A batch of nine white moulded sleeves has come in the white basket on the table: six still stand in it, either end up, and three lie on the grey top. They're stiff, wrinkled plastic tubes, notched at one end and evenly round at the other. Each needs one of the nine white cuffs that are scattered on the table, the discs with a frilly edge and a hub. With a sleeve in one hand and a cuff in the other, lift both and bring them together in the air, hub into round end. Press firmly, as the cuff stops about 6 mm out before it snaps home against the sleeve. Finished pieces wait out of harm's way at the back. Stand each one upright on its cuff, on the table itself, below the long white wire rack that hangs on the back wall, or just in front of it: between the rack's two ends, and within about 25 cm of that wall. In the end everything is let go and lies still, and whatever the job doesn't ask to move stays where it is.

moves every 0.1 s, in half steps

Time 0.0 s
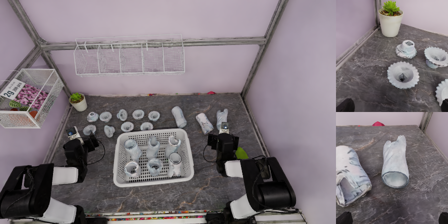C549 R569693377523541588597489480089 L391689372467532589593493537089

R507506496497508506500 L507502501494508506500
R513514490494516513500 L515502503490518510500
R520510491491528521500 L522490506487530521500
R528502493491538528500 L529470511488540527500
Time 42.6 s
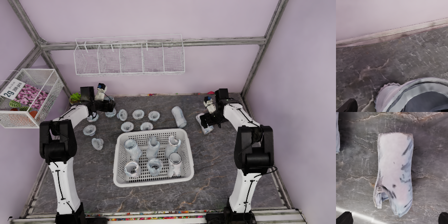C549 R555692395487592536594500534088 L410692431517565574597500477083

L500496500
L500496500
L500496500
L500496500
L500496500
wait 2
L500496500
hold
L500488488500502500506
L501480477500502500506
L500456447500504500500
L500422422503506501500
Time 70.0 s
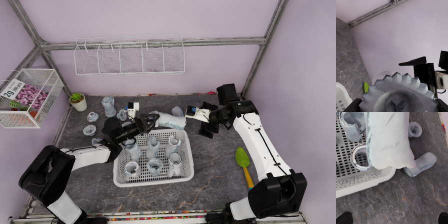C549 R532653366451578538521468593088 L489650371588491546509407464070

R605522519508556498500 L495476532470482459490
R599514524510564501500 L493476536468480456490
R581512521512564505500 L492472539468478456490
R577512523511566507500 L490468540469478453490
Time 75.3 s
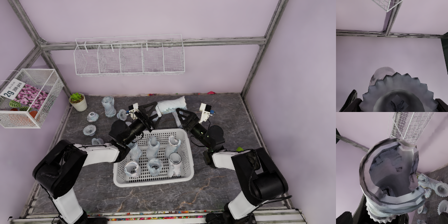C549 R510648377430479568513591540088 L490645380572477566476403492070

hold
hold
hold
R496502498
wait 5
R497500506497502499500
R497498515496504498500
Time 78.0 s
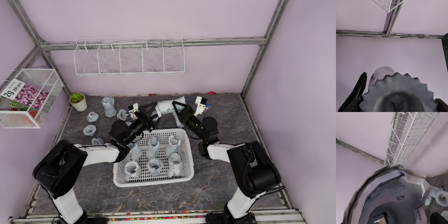C549 R506646386432480570514591539067 L490645381571478566477403493070

R497488506503502501460
R498492504500502500460 L502494496
R499492503503502501460 L502494496
R499492503503502501460 L502494496
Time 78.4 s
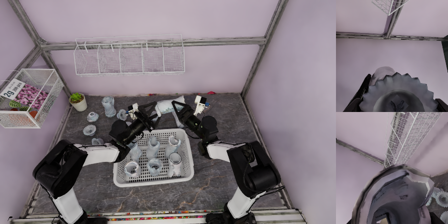C549 R505645386431480570514591539062 L489645381571478567476403493070

R501492502 L504494495
R501494502 L504496495
R503496501 L504496495
R503496501 L504498495
R503496501 L504498495
R503496501 L504498495
R503496501 L504498495
R503496501 L504498495
R503496501 L504498495
R503496501 L504498495
L504498495
L504498495
L504500495
L502500496
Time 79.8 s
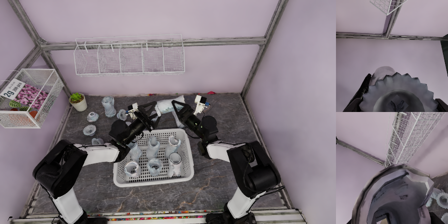C549 R505645386432480570514590540062 L489645381571477567476403492070

L502500496
L502500496
L502500496
L502500496
L502500496
L502500496
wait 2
L503500498500502500520
L502500496500502500520
L502500499500502500518
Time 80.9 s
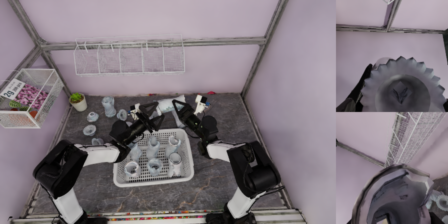C549 R506644387434479572515590540062 L492645378576477561477403493088

R495502496 L486500515499490498500
R493504492499494498490 L474500526498482497500
R493504492499494498490 L474498526498482497500
R494504494499494498490 L476498523498484497500
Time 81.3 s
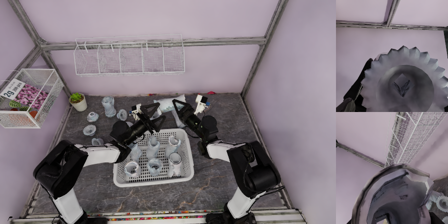C549 R506644387434479572515590540062 L493645377576477561477403493088

R494504494 L480496518501486497500
R495508496 L473500506502492499500
R495512498497498495490 L469504490503498501500
R499516503498500488490 L451524479504502511500
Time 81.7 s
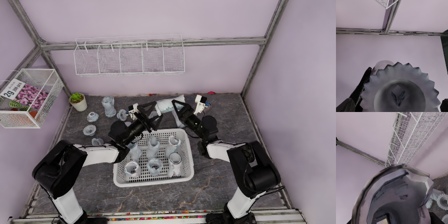C549 R505645387432480571515590540062 L489645379573477564476403492088

R501520506497504479490 L439538470506504519500
R504514511504508466490 L447544479511506535500
R504500516509510456490 L465546490515508547500
R494496531516512452490 L479546500517510555500
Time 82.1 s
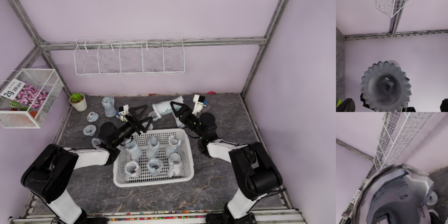C549 R505648389431490572529587540062 L479649378575483564490401486088

R484506546519514448490 L486554503516512557500
R473532557515514445490 L486554508515512558500
R469560566510516444490 L487546510516512557500
R464580566505514440490 L484540509518512556500
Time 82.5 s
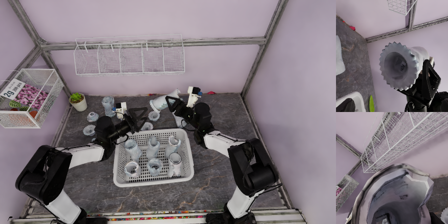C549 R500648397433498575550573547062 L475655381579498562515404478088

R469582566503514441490 L483538507518512556500
R476572564506512441490 L482540508518510556500
R481566564506512441490 L481542506516510557500
R484566562506510441490 L479540507516510557500
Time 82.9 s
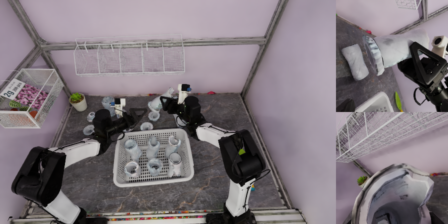C549 R496656407438513577569555546062 L471658384579512560538414467088

R486568561506510441490 L477538508518512556500
R491570558506508441490 L474538508518510556500
R496570558505508440490 L476538507517510555500
R501570559505506440490 L476538507515510556500
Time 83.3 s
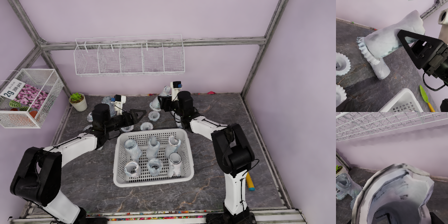C549 R493663417445525580582533546062 L467662387576525560557430457088

R506568559505506440490 L472536511517508555500
R513568559506506441490 L469536515518506556500
R519570558505506444490 L468540516516506557500
R517568559502506455490 L468544516515506558500
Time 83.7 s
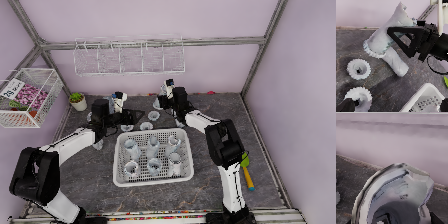C549 R493671426453534582588509546062 L464662390570536562570452448088

R510564559501506465490 L467548514512506558500
R495560556500506479490 L464560514507506558500
R486558556499506489490 L465572511501508559500
R479560553496504493490 L463578512493510561500
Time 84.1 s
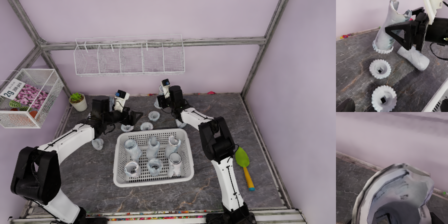C549 R491678435457537583589500546062 L459665393561547564578476443088

R474560552495504496490 L460578511489512561500
R475558549495504496490 L457572513486512561500
R475554549 L453572510483512560500
R477548536499502498490 L453572510483512560500
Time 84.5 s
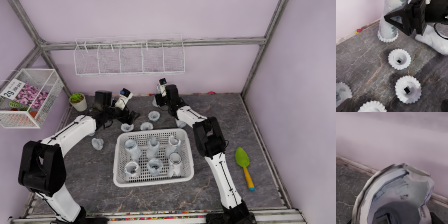C549 R487684444458537583589500545062 L454669397549561562579498439088

R480542525 L454572508482512561500
R488544511 L453572506482512561500
R492540507500502500490 L453570506482512561500
R494544501 L455570505482512561500
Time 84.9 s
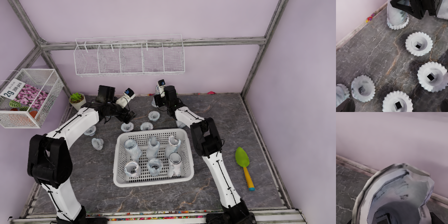C549 R486688446458537583589500545062 L448673402534573559574518435088

R496546500 L455568505482512561500
R497544499499502498490 L460568502481516559500
R498542497 L461566499478520558500
R498538497496502498523 L466566496476526555500
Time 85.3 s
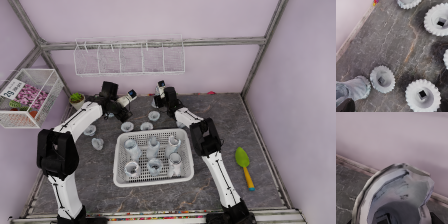C549 R485690447458536583589500545062 L442678407517581556564535431088

R498534497496502498523 L471566493472532552500
R498534497496502498520 L473568492470536549500
R500536496 L470566492468538548500
R500538496 L467566491467538547500
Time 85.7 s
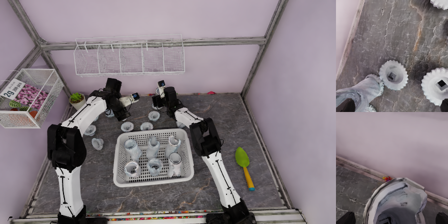C549 R485690447458535584589500545083 L439681411506586550543543421088

R499538494495502496500 L467566491467538547500
R499536494494502497500 L466564489466540545500
R502528495 L468564488467540544500
R503514498 L472562486466544538500
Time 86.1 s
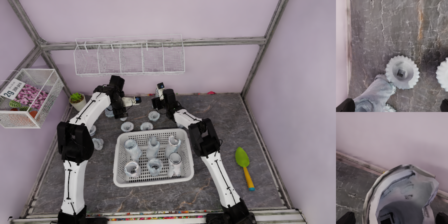C549 R485694446459537583590499545083 L436685415498590544519544412088

R504504500 L474558483467546535500
L477554483467544528500
L479552480470538524500
L484550479471530519500
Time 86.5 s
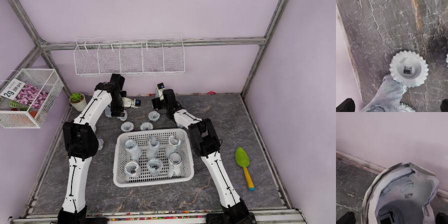C549 R485694446459538583590499544083 L434686417495591541497540409088

L488548479476520514500
L492546482480512509500
L494544481481506506500
L494542481482504505500
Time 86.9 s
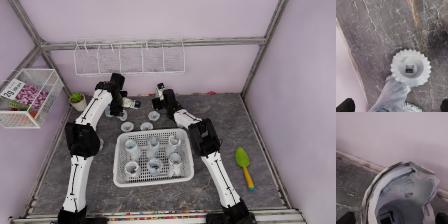C549 R485694446459538583590499544083 L433687419494591540489539409088

L493542479482502505500
L492546474481502504500
L492546474481500504500
L492546474481500504500
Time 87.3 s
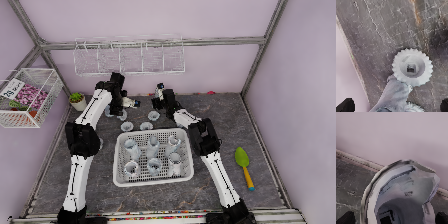C549 R485695446459538583590499544083 L433687419494591540488539409088

L492546474481500504500
L493544476481500504500
L495538480485500502500
L497524486489500501500
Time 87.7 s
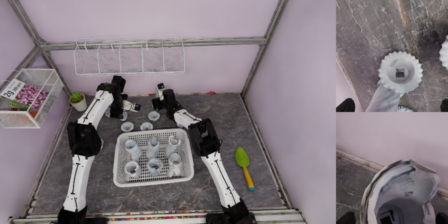C549 R485695446459538583590499544083 L432692416493594533488532406088

L500502496
L501492502
L503490505
L503490505
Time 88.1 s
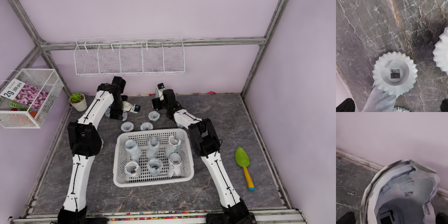C549 R485695446459538583590499544083 L432693415492595531488530405088

L503490505
L503494505
L502496503
hold
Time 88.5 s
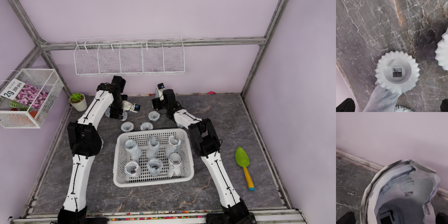C549 R485695446459538583590499544083 L432692416492594532488531406088

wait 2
R507484492504500502506
R513470483506500503506
R528454464506502503500
R539414455510506506500
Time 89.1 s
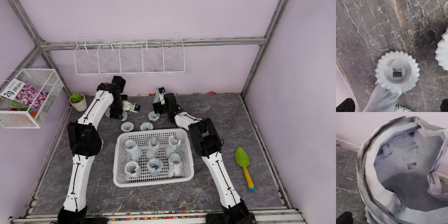C549 R487700440460543581589499545088 L432692416492594532488531406088

R543396457511508507500
R554404462509522508500
R564422464502534508500
R552446475501532506500
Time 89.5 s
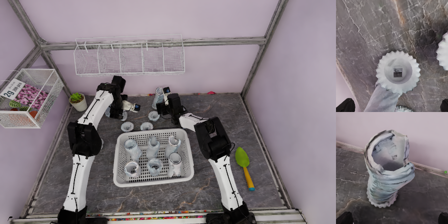C549 R495691432466544583593501537088 L432692416492594533488532406088

R550458474496538505500
R553468468490544503500
R557480451483550503500
R553480443480550502500
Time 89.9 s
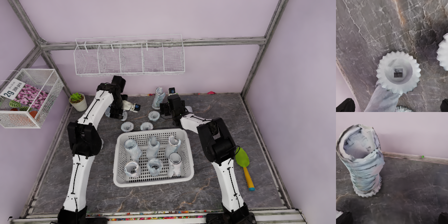C549 R502690427483549585598504517088 L432692416493594533488532406088

R552480438476546502500
R557488433470544503500
R558494432464534502500
R555500430459526500500
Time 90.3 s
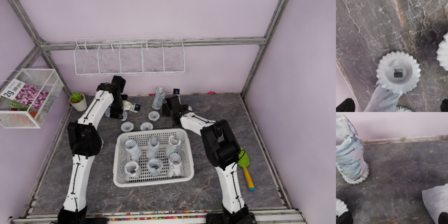C549 R508689418497561579600507499088 L432692416493594533488532406088

R546502435455508498500
R540500441452494497500
R533490453457480497500
R533484461460472498500
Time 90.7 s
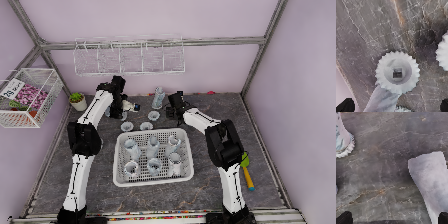C549 R514693411497578563600505498088 L432692416493594532488531406088

R524482466464464493500
R513482470469456490500
R507488471470452487500
R507504471469448485500
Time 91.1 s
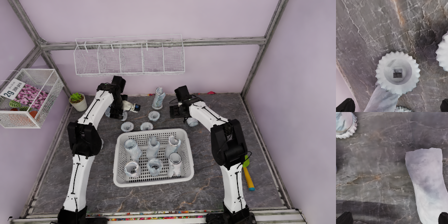C549 R517689409490585551599503515088 L432692416493594532488531406088

R511520471465448483500
R514536467462450482500
R513538470463452484500
R512530473467456486500
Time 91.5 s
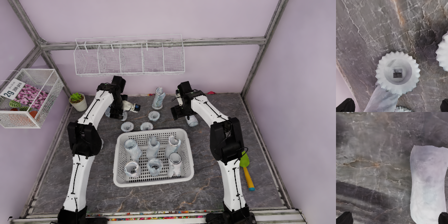C549 R519691408487592537594499535088 L432692416493594532488531406088

R507518484476468490500
R506510490484478495500
R503508494489488497500
R502508496492492498500
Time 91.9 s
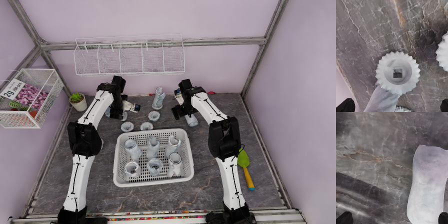C549 R519691408486594531590499543088 L432692416493594532488531406088

R502510496495494498500
R502510495495494498500
R503512494493496499500
R503512494493496499500
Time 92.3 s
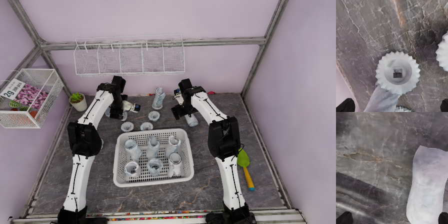C549 R519691408486594531590499544088 L432692416493594532488531406088

R503512494493496499500
R502510496
R501506497
hold
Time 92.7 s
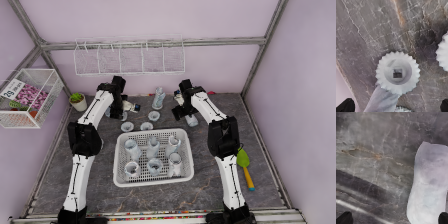C549 R520693408486595528589500546088 L432692416493594532488531406088

hold
hold
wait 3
R512500500500508500500
R523500501500516500500
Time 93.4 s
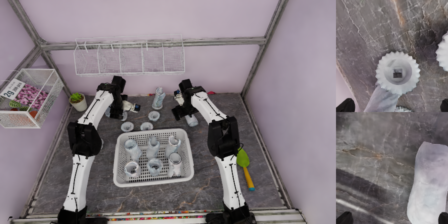C549 R520693408486595527589500545088 L432692416493594532488531406088

R540502502497524499500
R550502499496530498500
R552500498496530498500
R543500494496526498500
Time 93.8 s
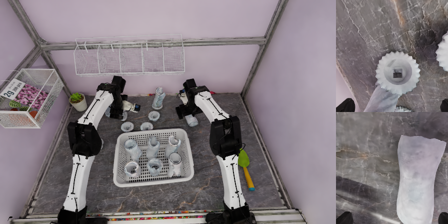C549 R526693409488595527594502535088 L432692416493594532488531406088

R536498491496524498500
R531496489498522497500
R529494490498522497500
R529492490498520497500
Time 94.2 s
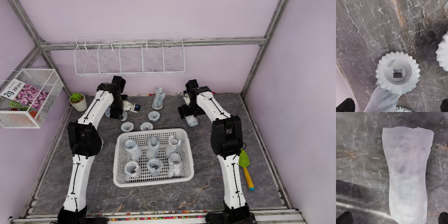C549 R529695408491596526596502527088 L432692416493594532488531406088

R528486493500520496500
R527486494500516496500
R525486495502514496500
R519486496502510496500
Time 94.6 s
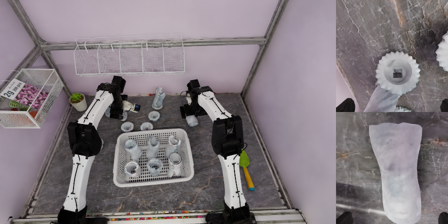C549 R532695408493596525598502521088 L432692416493594532488531406088

R514486497502508496500
R511484496502506496500
R509484495503506498500
R509484495503506498500
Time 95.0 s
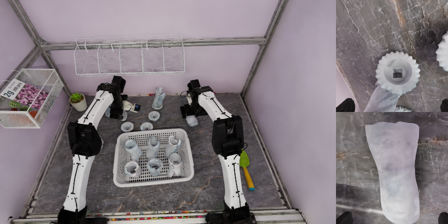C549 R532695408493597525598502520088 L432692416493594532488531406088

R509484495503506498500
R508482498503504498500
R504480500
R503480501
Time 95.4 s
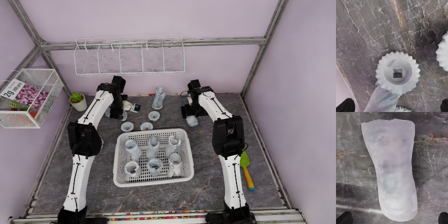C549 R533694408495596526598501518088 L432692416493594532488531406088

R503488501
hold
R500506500
R500508500
R500508500
R500508500
R499508498
R499506498
R499506498
R500506500
R500506500
R500506500 L507502489494500494500
